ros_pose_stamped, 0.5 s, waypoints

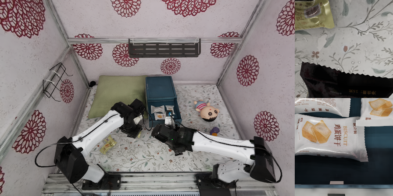R 234 -50 197, 76 3 -65, 5 -100 1, 41. L 208 136 173, 6 -9 -99, -50 -87 5, 40. Camera -128 58 885, 64 0 -77, -1 -100 -1
right_pose: {position: {x: 0.2339, y: -0.0503, z: 0.1966}, orientation: {x: -0.908, y: -0.023, z: -0.419, w: 0.004}}
right_gripper: {position: 0.0406}
left_pose: {position: {x: 0.2085, y: 0.1364, z: 0.1726}, orientation: {x: 0.966, y: -0.255, z: 0.040, w: 0.034}}
left_gripper: {position: 0.0402}

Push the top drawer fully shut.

right_pose: {position: {x: 0.2987, y: -0.0404, z: 0.1974}, orientation: {x: -0.907, y: -0.024, z: -0.420, w: 0.023}}
left_gripper: {position: 0.0378}
